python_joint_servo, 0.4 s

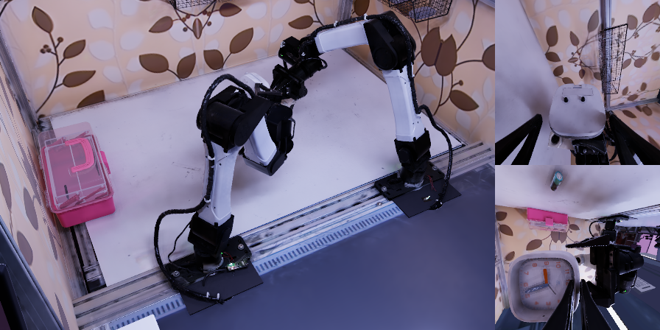R joints 18 117 86 -53 -78 91, 320 -28 172, -28 94 -20, -95 -31 -10, 6. L joints -62 104 35 70 -57 -74, 309 23 179, 99 -10 4, -6 -23 97, 93. Camera -621 516 950, 64 -33 -69, -45 -89 0
right.servo_j([0.315, 2.039, 1.496, -0.929, -1.369, 1.581])
right.gripper.move(0.006)
left.servo_j([-1.079, 1.814, 0.607, 1.225, -0.987, -1.300])
left.gripper.move(0.093)

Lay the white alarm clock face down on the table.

right.servo_j([0.315, 2.039, 1.496, -0.929, -1.368, 1.582])
right.gripper.move(0.000)
left.servo_j([-1.028, 1.838, 0.668, 1.179, -0.915, -1.318])
